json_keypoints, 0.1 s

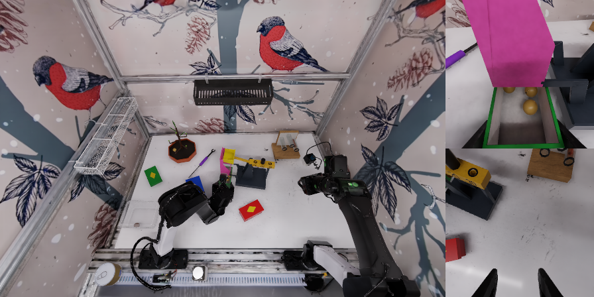R 256 -294 215, 55 14 -82, 26 -97 1, 40. L 349 46 35, 92 -14 -37, -15 -99 0, 61. Camera -121 34 899, 64 2 -77, 1 -100 -2
{"right": {"points": [190.5, -310.8, 314.4, 248.7, -265.0, 215.3, 264.0, -323.0, 215.6]}, "left": {"points": [238.3, 63.1, 78.9, 342.5, 6.2, 34.8, 354.7, 86.2, 34.8]}}

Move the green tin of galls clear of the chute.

{"right": {"points": [190.4, -310.8, 314.4, 248.5, -265.1, 215.3, 263.8, -322.9, 215.7]}, "left": {"points": [201.0, 72.7, 79.9, 306.9, 23.0, 35.8, 316.1, 92.9, 35.4]}}
